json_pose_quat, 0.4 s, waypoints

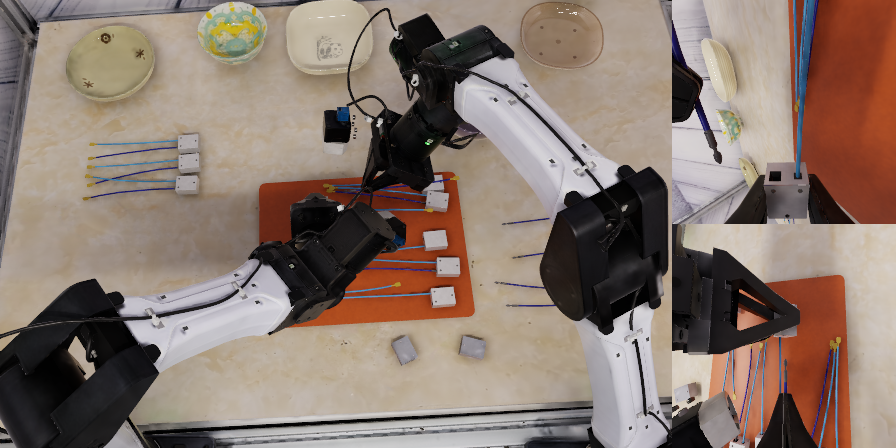R 359 -4 114, -25 54 -81, 97 9 -24, 1. L 337 72 76, 78 9 -61, -62 0 -79, 24. Camera 6 12 853, 37 4 -93, 1 -100 -4
{"right": {"position": [0.359, -0.004, 0.114], "rotation": [0.292, -0.664, -0.680, -0.110], "gripper": 0.001}, "left": {"position": [0.337, 0.072, 0.076], "rotation": [0.338, -0.648, 0.622, -0.281], "gripper": 0.024}}

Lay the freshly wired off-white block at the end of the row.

{"right": {"position": [0.360, 0.001, 0.108], "rotation": [0.305, -0.662, -0.676, -0.113], "gripper": 0.000}, "left": {"position": [0.343, 0.070, 0.092], "rotation": [0.349, -0.657, 0.592, -0.310], "gripper": 0.000}}
